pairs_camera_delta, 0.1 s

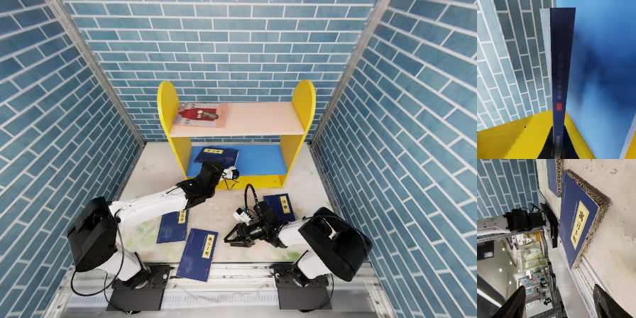R -33 332 659, -92 40 4, 29 61 74, 67. L -116 21 736, -3 -49 87, -7 87 49, 5. Camera 801, 1 -64 -77

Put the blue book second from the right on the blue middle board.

R: position x=-2 y=-5 z=-2 rotation rx=+3.0 ry=-0.9 rz=+1.4 grip=+1 | L: position x=-10 y=-25 z=+6 rotation rx=+1.6 ry=-3.1 rz=-5.3 grip=-5
